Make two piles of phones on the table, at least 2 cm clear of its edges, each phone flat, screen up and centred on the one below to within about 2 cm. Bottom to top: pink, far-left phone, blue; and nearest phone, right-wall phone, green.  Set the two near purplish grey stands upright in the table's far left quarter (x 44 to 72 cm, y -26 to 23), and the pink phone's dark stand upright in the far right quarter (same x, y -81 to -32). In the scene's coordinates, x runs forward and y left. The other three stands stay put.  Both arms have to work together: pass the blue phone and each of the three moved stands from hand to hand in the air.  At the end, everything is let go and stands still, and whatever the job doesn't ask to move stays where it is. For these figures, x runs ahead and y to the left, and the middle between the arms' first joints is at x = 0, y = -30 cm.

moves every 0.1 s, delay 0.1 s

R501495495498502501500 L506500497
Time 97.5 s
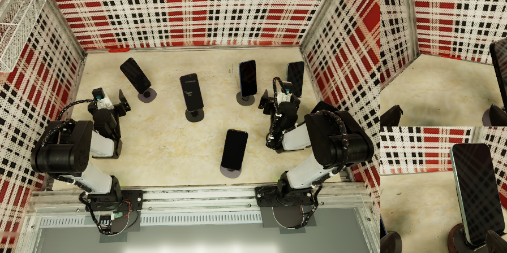C563 R586682383522516596597494479094 L417675378472508596596496528094

R502491489496504503500 L513500495499501499500
R506481477493509505500 L528500487497501499500
R508477467489512507500 L539498481496501498500
R514479454482516510500 L552498472494500498500
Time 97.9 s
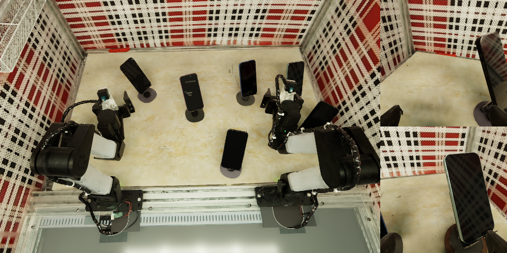C563 R586674379525517595597496475094 L424675376476510597597496524094

R520485444476518511500 L557502466492499498500
R532502436470520512500 L558508459489498499500
R540517429466521512500 L554512456488496500500
R544528428466520511500 L550510456489495502500
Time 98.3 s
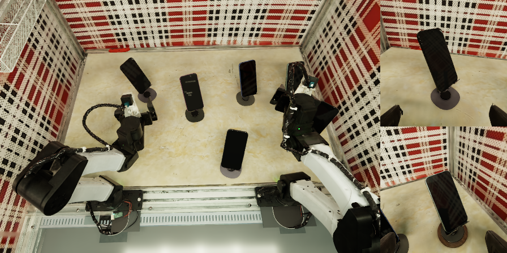C563 R592658366535527590592505462094 L450673366489514598599494512094

R543529430468520511500 L550504457492494502500
R532527442473515511500 L548500455494495503500
R522522453478511511500 L547499454496496504500
R516522472485506509500 L546501453498497505500
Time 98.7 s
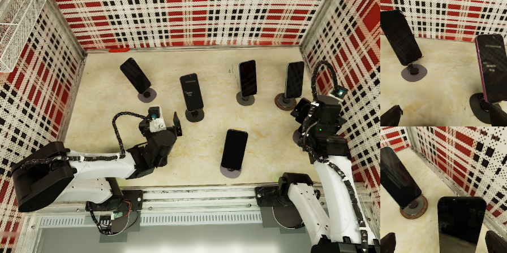C563 R607661348550550570581501441094 L475673351497522597600493504094

R515523488490503507500 L545501452500498507500
R511521501494500505500 L544500450503500507500
R508520509496498503500 L542497450505502506500
R503514510498497501500 L541496450506503506500
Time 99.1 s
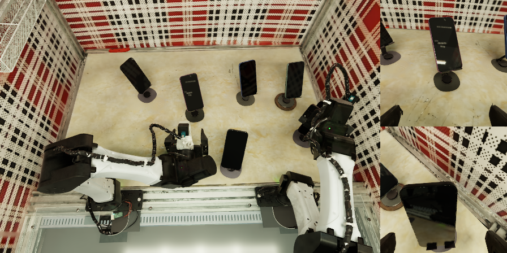C563 R613666343552561561576500435094 L498673334505526596600494496094

R501506508 L542494452507504506500
R500501505 L544494454508503507500
R500500503 L545494456509503507500
R500501502 L540495465510503508500
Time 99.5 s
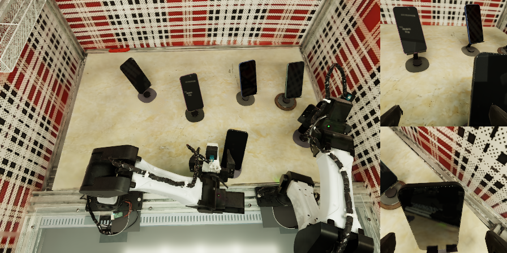C563 R613669345550562561577500436094 L520675316513526596599493489094

R500502501 L534496473511503508500
R500502501 L523495493511502508500
R500502500 L519495507511502508500
L510495519510501507500
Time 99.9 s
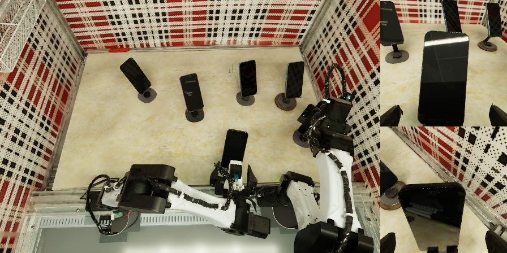C563 R613669345550561561577500437094 L534677307516524596599494485094

L507495525510500507500
L501492520508500506500
L500484511507500503500
L500478504507500501500
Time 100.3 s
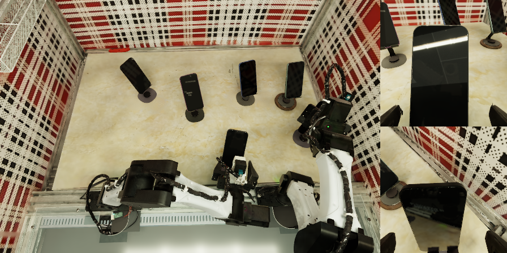C563 R613669345550561561578500437094 L536681313515523596599500484094

L497480503507500502500
L495482503507499503500
L494483503507499503500
L494485503506499502500
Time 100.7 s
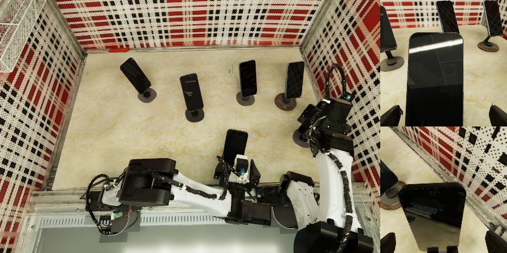C563 R614669345550561561578500437094 L537679313516521596599500484094

L495489502504499502500
L497494501
L498500501
hold
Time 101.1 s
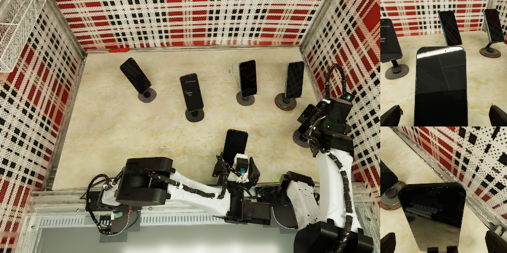C563 R614669345550561561578500437094 L536676314515517597599503484094

L501502500
L502502499
L502502499
L502502500
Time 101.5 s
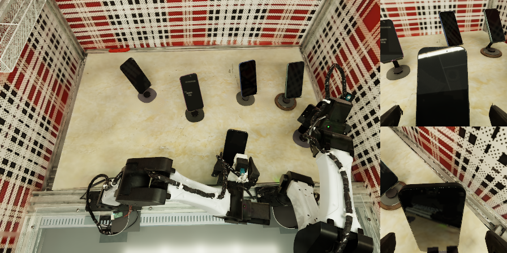C563 R614669345550561561578500437094 L536676314515516598599503484094

L502502500
L502502500
L502502499
L502502499
L502502499
L501503500
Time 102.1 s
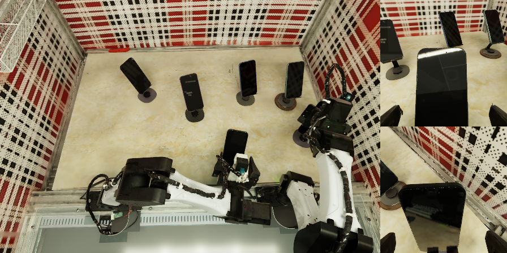C563 R614669345550561561578500437094 L536675314515516598599502485094

L500504500
L500504500
L500504500
L501506509498501501500
L502508517496501501500
L501508521495501502500
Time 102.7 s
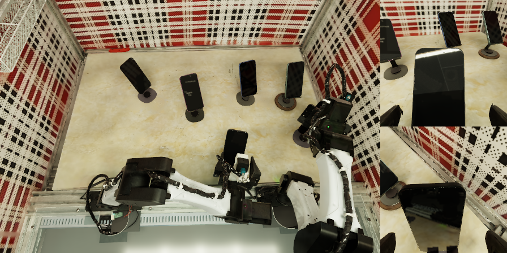C563 R614669345550561561578500437094 L537676314515516597599502484094

L503500522494501499500
L504492515495502497500
L503491510496503497500
L503493507496503497500
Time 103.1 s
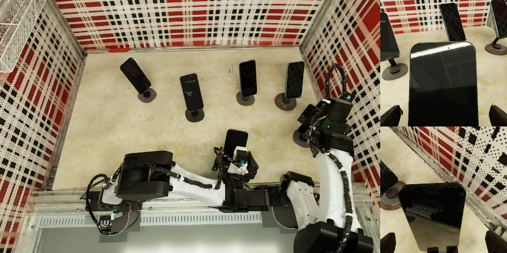C563 R614669345550561561578500437094 L537680321514520597599504485094

L502494508496503498500
L501495509496502498500
L500494510496502498500
L500493509496502498500
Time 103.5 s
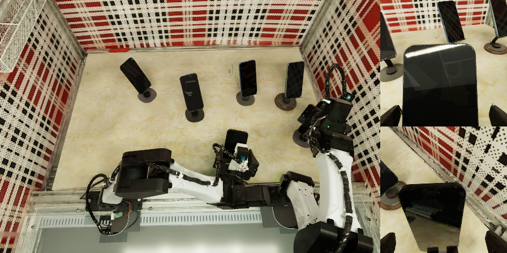C563 R614669345550561561578500437094 L537681323515521597599504484094

L499494509496502498500
L499493506497502497500
L499492503497502497500
L499491501498502497500
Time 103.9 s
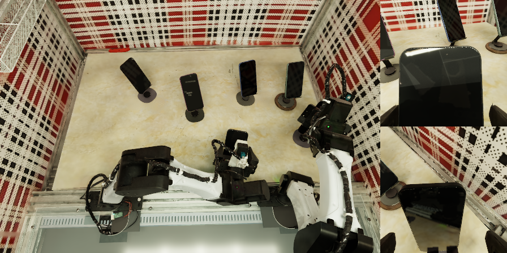C563 R614669345550561561578500437094 L538681325515523596599505484094

L499491501498502497500
L499491501498502497500
L498491501498501497500
L499491501498501497460
